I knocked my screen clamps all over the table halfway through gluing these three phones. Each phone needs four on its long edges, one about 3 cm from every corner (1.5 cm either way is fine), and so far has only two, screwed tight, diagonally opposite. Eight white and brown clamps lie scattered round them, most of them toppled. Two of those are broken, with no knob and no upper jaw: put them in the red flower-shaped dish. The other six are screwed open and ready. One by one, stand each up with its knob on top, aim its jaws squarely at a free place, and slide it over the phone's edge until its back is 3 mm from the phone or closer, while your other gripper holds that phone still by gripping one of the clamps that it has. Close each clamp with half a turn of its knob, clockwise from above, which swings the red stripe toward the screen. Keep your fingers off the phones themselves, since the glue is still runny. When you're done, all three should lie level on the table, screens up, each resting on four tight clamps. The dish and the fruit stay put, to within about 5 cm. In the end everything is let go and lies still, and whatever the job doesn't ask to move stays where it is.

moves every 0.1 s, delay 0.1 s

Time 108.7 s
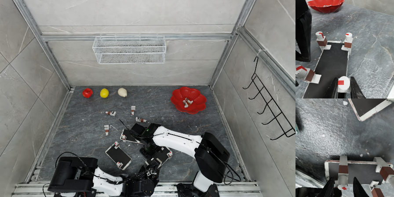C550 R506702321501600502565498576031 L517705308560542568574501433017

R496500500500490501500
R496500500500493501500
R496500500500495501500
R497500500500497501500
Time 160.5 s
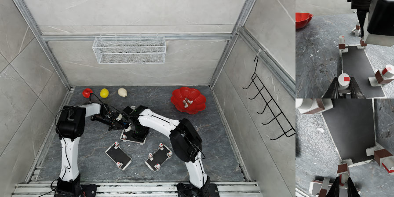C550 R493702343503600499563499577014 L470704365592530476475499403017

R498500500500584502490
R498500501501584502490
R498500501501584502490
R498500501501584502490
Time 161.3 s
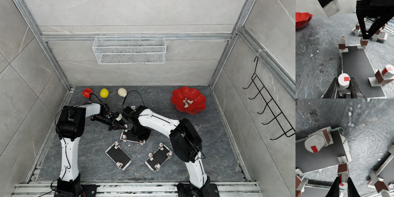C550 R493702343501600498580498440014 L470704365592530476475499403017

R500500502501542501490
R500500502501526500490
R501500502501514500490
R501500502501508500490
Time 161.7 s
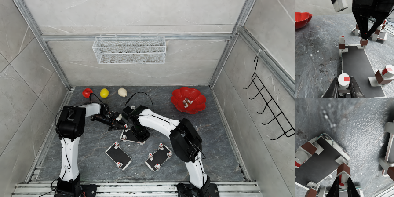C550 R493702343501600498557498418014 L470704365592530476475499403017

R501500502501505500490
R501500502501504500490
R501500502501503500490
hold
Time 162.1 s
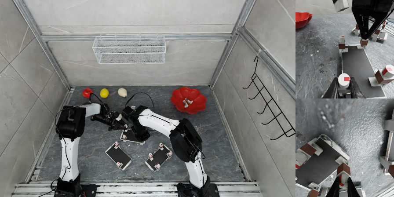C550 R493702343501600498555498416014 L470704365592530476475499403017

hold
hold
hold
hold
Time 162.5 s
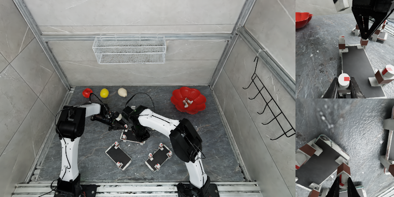C550 R492702343501600498554498416014 L470704365592530476475499403017

R501501501 L500505499498500500490
R501503501 L500511498496500500490
R501503501 L500511498496500500490
R501503501 L500510498496500500490
R501502500 L500506498497500499490
L500502499498500499490
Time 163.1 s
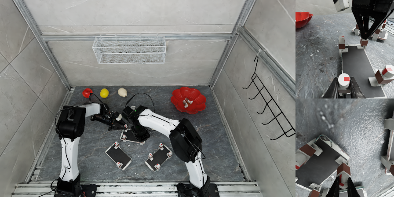C550 R492702343501600499554499416014 L470705365592531476475499403017

R501500499500500499527 L500502499498500500524
R501499499499500499527 L501501499498500500524
R501486498501499500522 L500493500499500500520
R502473496501498501500 L497489503503501503500
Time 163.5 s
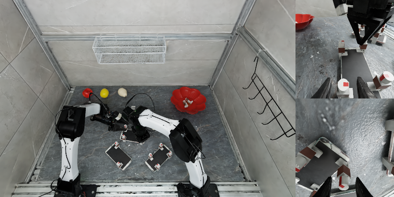C550 R493702344502600501552500415039 L470702364593526476476496403040

R496463496509493502500 L493497503501501505500
R489454497516488503500 L491507501498501506500
R475458487529474504500 L484516504501501507500
R464468477539462503500 L478519508507501507500
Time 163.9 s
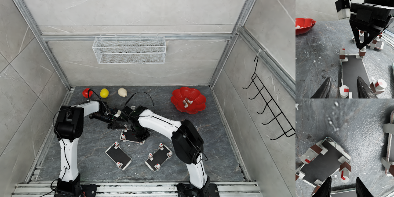C550 R491696344501599514559510420040 L470696365594526476477494403040

R462479466542454501500 L471516522515495512500
R460482466541453501500 L468515531520489517500
R459478471541454503500 L469516531515483522500
R458472472541455504500 L472516534509479525500
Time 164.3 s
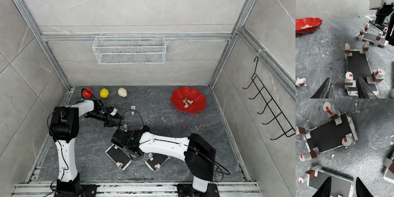C550 R483696328490588546589529464040 L462693369594532488486503401040

R456468468540454506500 L474522536499474527508
R454466464540454507500 L473528537492469528508
R455467462539454508500 L471530535487466529513
R455467461539453509500 L468527535486464529509
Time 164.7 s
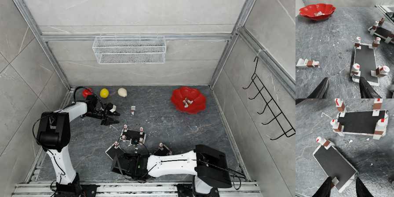C550 R475696314463570562593532520040 L457693374587549504508494401051

R462476467537454505500 L467522537488463529513
R468483473536456502500 L466519537489462528509
R480493484528465494500 L466519534489463529514
R488502490521473488500 L465517531489463529510
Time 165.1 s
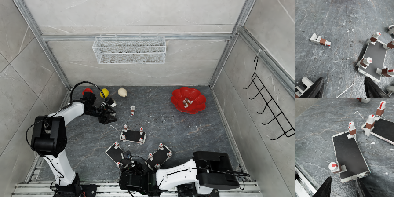C550 R472700307442555560577513562040 L451694379572567518540481410067

R487498491513481491500 L466520531489465530514
R488498492508487495500 L465521531489465530509
R488496492504490499500 L464519531490466531513
R488493492501492502500 L463521530491466531509
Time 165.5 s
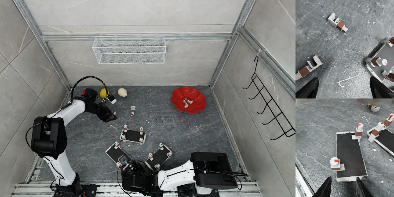C550 R472701307441554560570498571040 L446694383551583523566479428084

R488493492500493503500 L463523529490467531509
R488493492500494503500 L462524528490467531505
R489494493499495503500 L464522530492468529500
R492495495499496502500 L467521531495470527500
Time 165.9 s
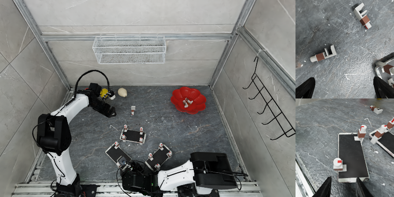C550 R470701306438553558568499574040 L441695388528594521586486451092

R494496496 L474525531498475521500
R496496498 L481529531501479517500
R497496499 L485532526503486512500
R497496500 L488531524505491510500
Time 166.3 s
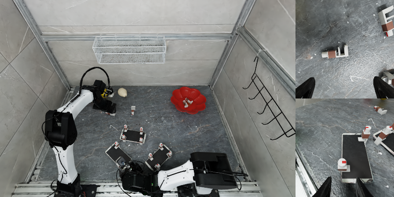C550 R469701305436554556566499576040 L439698391516597518594491468092

R497496500 L489525523507494509500
R498496500 L488523522507496510500
R499498500 L488522520506497510500
L488520520506497510500
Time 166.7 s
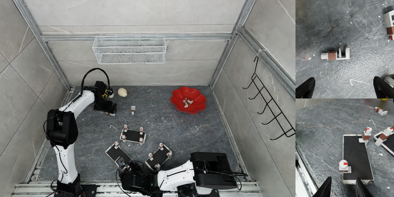C550 R469700305436553555565500576040 L439699392516597520595490470092

L488520520506497510500
L488520520505497510500
L488518518505498510500
L489512515505498509500
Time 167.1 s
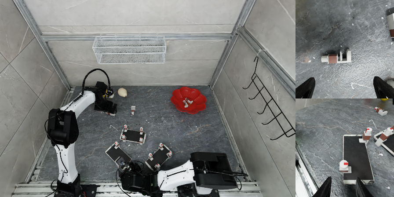C550 R469700305436553555565500576040 L438704394514597519595492471092

L490503513506498507500
L492497510505499505500
L495497506503499503500
L497498502
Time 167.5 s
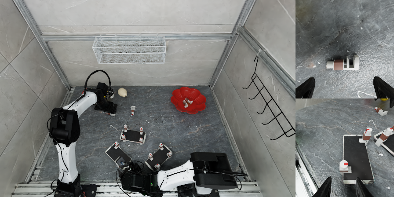C550 R468700305436553555565500576040 L436705397508597524596499472092

L498498501
hold
hold
hold
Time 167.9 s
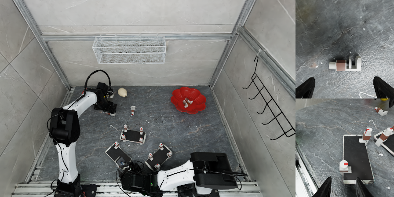C550 R468700305436553555565500576040 L436705397507597524596500472092

hold
hold
hold
hold
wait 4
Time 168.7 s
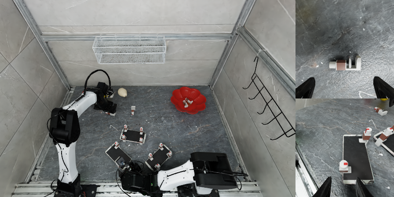C550 R469700305436553556566500575040 L436704397507597524596500472092

hold
L502508504502500500500
L503516509503501500500
L503526510
L502536507
L501534501
L500526499499501500500
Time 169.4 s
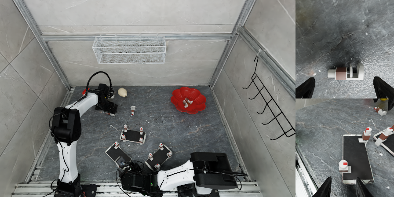C550 R469700305436553556566500575040 L436712399507597525596500472092

L501514500
L500508500500501500500
L500507498
L500507497
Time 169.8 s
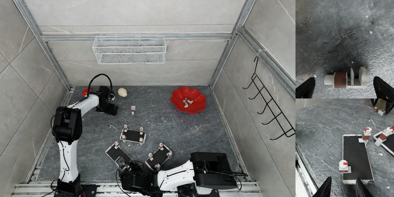C550 R469700305436553556566500575040 L436713399507596525596500472092

L500507497
L500508497
L500507497
L500507497
L500506498
L500504499
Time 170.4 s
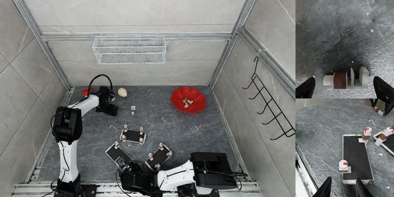C550 R469700305436553556566500575040 L436715399507597525596500472092

hold
hold
hold
hold
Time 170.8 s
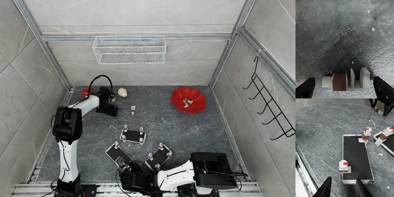C550 R469700305436553556566500575040 L436715399507597525596500471092

L500499500500500500460
L500499500500500500460
L500499500500500500460
L500499500500500500460
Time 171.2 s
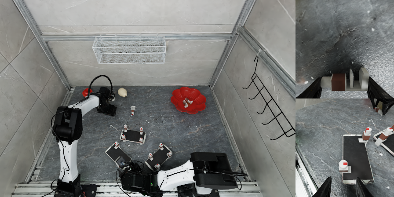C550 R469700305436553556566500575040 L436715399507597525596500471067

L500499500500500500460
L500499500500500500460
L499489498
L498479495
L499466494502499500490
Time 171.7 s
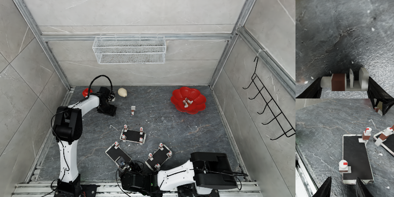C550 R469700305436553556566500575040 L436716398507597524596500471067

L500453494504499500490
L501466494507497499490
L503483496509496499490
L503505494504496499490
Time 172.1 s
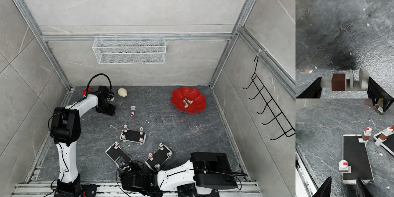C550 R469700305436553556566500575040 L436710395508596525596500472067

L503519496499497500490
L502511502
L501507503
L501502502
